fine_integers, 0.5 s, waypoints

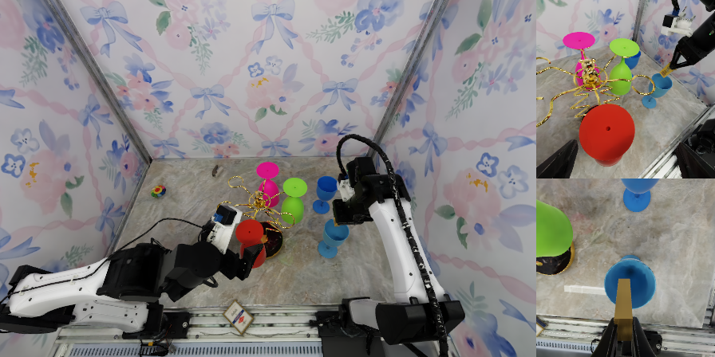R 244 -281 256, 25 6 -97, 7 -100 -5, 13. L 135 5 362, 67 -58 -46, -60 -79 13, 91. Camera -107 -59 879, 64 1 -77, -1 -100 -1
24441,-28102,25634,-30610,-946,-3890,1306,13493,488,36181,22719,-6706,13074,9126

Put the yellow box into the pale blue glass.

24152,-28910,24475,-31055,-1104,-3490,0,14465,1145,35959,23205,-6379,13476,9232
